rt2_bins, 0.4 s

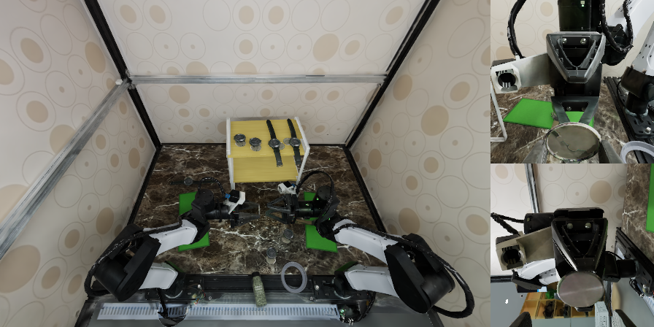R 204 -37 235, -1 100 -1, -3 -1 -100, 58. L 204 11 224, 2 -100 -1, -100 -2 2, 39. Camera -119 53 876, 64 0 -77, 0 -100 1

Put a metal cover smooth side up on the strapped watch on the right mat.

0 128 138 126 128 125 126 95 129 128 128 128 129 128 158
